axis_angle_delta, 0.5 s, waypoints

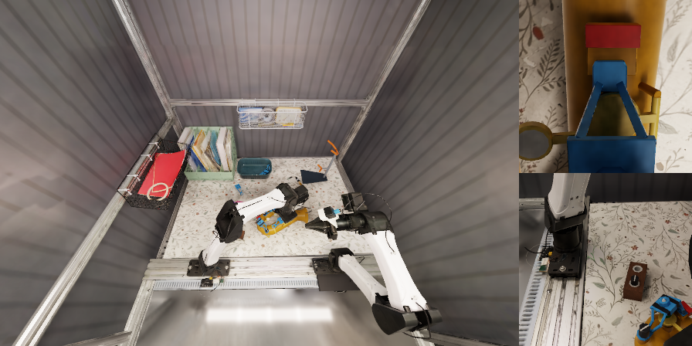R 94 -136 299, 1 96 -28, 100 -2 -2, 0. L 204 -76 130, 4 -8 -100, -86 -51 0, 31. Camera -125 54 897, 63 0 -77, -1 -100 -1

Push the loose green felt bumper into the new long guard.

right position: 0.0 0.0 0.0
left position: 0.5 -0.9 -1.0; rotation: -0.82 -0.53 -0.20 2.4; gripper: 0.0
